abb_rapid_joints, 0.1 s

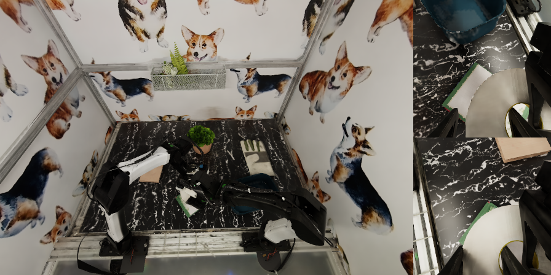R joints 59 78 49 -22 -7 -7, 161 20 119, 20 60 -78, 94 -33 -1, 44. L joints -38 108 83 -57 39 67, 235 -10 114, -30 -56 -77, -93 34 12, 60. Camera -128 -49 884, 64 -1 -77, -3 -100 -1
T_ROB_R: MoveAbsJ [58.8,78.4,49.0,-21.6,-6.9,-7.4], vmax, fine, tool0;
T_ROB_R: g_MoveTo 43.5;
T_ROB_L: MoveAbsJ [-38.4,108.1,83.1,-56.8,38.8,66.6], vmax, fine, tool0;
T_ROB_L: g_MoveTo 59.7;

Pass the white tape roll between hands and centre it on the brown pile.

T_ROB_R: g_MoveTo 0.0;
T_ROB_L: MoveAbsJ [-38.3,108.2,83.2,-56.7,38.3,66.6], vmax, fine, tool0;
T_ROB_L: g_MoveTo 56.1;
